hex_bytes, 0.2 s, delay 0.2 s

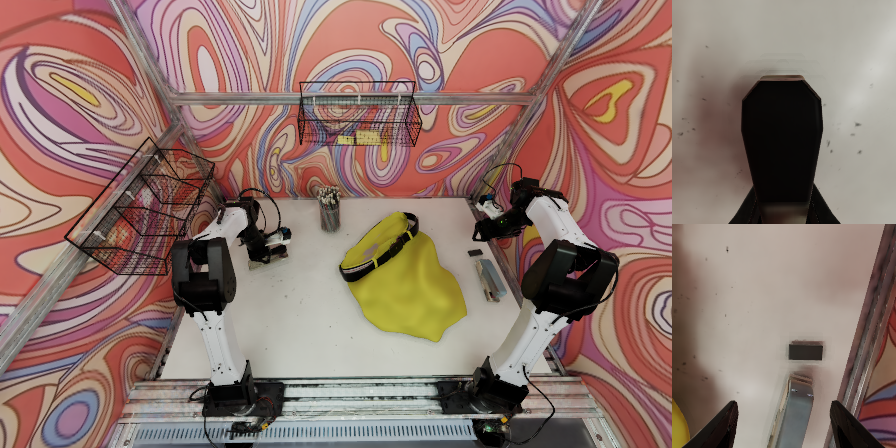R 502 665 493, -5 96 26, 98 1 18, 66. L -251 737 457, 12 99 2, 41 -3 -91, 26. Camera 795, 0 77 64, 100 0 0

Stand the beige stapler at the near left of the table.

7FA8038058078088004707CD8ED8127BB7FC9DBFFF
